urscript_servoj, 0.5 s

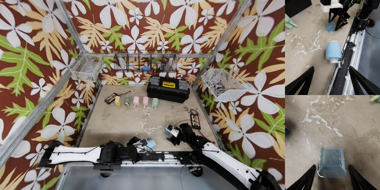R joints 28 45 9 -18 -15 -20, 158 -164 21, 36 50 -79, 81 -58 0, 77. L joints -88 41 23 -27 -18 -15, 59 67 111, 32 -65 -69, -91 -41 -3, 85. Camera -44 63 795, 63 0 -78, 0 -100 0
servoj([0.4921, 0.7835, 0.1595, -0.3103, -0.2639, -0.3519]) # right
rq_move(45) # right
servoj([-1.5312, 0.7226, 0.4021, -0.4726, -0.3200, -0.2557]) # left
rq_move(24) # left

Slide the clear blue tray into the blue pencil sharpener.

rq_move(46) # right
servoj([-1.5751, 0.6850, 0.3907, -0.4794, -0.3412, -0.3068]) # left
rq_move(25) # left
